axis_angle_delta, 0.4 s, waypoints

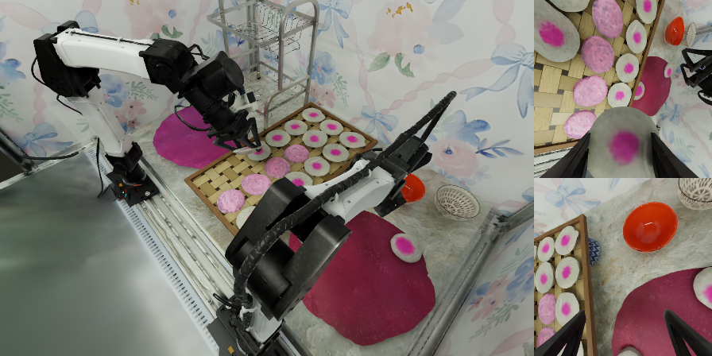R 439 -271 146, 58 19 -79, -13 -94 -32, 93. L 243 -11 224, 34 -45 -83, 28 -79 55, 65. Camera -20 -375 672, 41 46 -79, 74 -67 0

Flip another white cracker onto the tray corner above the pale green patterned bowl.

right position: 0.5 -14.7 -5.7; rotation: -0.46 0.87 0.19 30.4; gripper: 9.2
left position: -2.4 7.3 -7.5; rotation: 0.69 -0.72 -0.08 37.5; gripper: 5.4
